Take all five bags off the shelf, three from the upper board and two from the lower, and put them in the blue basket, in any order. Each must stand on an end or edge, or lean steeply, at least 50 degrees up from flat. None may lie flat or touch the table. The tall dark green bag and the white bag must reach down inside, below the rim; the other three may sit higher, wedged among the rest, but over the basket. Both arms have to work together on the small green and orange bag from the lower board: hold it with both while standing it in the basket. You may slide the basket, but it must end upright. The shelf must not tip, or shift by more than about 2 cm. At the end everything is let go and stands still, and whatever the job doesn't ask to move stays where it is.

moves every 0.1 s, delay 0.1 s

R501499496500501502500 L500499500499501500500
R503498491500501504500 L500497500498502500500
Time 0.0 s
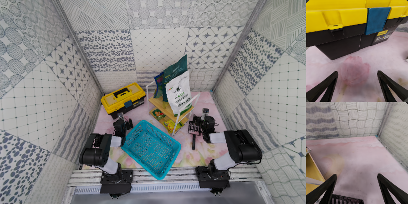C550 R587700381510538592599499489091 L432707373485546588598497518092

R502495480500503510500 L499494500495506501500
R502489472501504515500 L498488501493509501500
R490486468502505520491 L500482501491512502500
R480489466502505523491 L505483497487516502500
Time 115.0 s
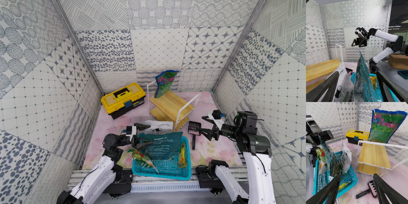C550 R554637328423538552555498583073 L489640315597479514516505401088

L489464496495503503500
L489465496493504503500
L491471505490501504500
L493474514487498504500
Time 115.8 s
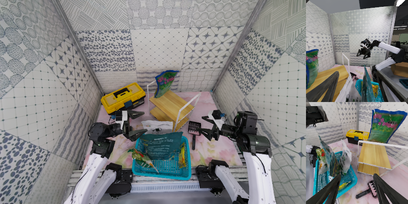C550 R554637328423538552555498583073 L484616323595483524524498403088

L506505548486486504494
L505504545489486504500
L507505545490486504495
L507505546490486504495
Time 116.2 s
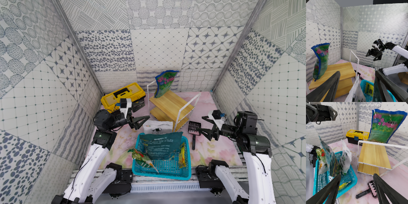C550 R554637328423538552555498583073 L485617338592489539537487408080

L507505544491487504500
L507503544492486504500
L507504544493486504500
L508504542493487504500
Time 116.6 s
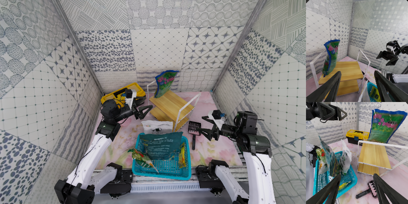C550 R554637328423538552555498583073 L488617352586496551550481415078

L507505544493486504492
L508504544492485504492
L508504542493486504500
L507505543493486504500
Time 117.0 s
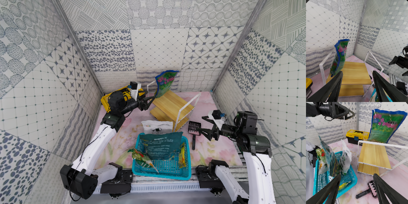C550 R554637328423538552555498583073 L490617365578503563561477425071

L507506543493486504500
L507506541493487504500
L505506528494491503500
L503506523495492503500
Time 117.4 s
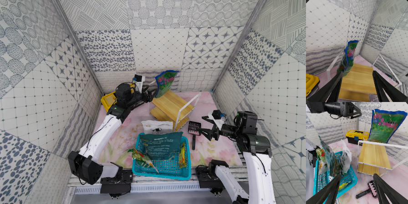C550 R554637328423538552555498583073 L492618378569510572572476435071

L503505520495493502500
L506504520496494501500
L506506518496495501500
L505507515495496501500
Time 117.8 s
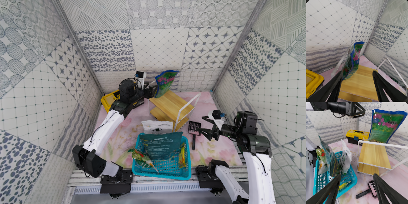C550 R554637328423538552555498583073 L492618384563514576577476441071

L505505513496496500500
L505503511497497500500
L506504510497498500500
L506504510497498500500
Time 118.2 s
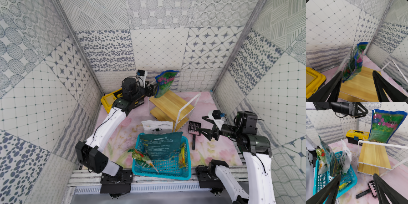C550 R554637328423538552555498583073 L492619387560516579579476444071

L506504509497498500500
L505504506497499499500
L505504504
L504503502
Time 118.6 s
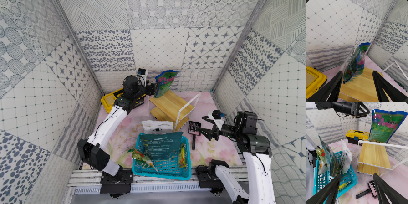C550 R554637328423538552555498583073 L492619389558517580581475447071

L505503502
L505503502
L505503502
L504502501
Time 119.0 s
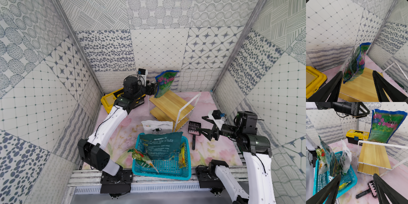C550 R554637328423538552555498583073 L493620389558518580581475447071

L503501500
L502499499
L501498499
L501498500
